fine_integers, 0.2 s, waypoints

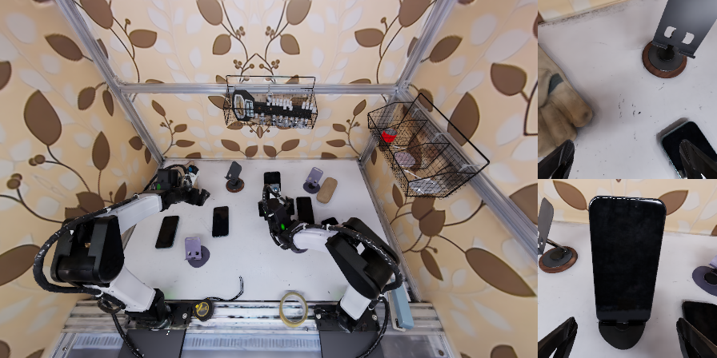R 392 -75 116, 91 8 -41, 11 -99 4, 91. L 438 257 108, 63 -25 -74, -37 -93 0, 92. Camera -59 -56 801, 64 1 -77, 1 -100 0
39199,-7463,11614,-26166,-1771,-16901,9137,43785,25731,10794,27553,-5194,10757,9234

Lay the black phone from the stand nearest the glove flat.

39896,-6991,13313,-25372,-1551,-17411,9284,44381,25903,12948,27091,-4972,11781,9320
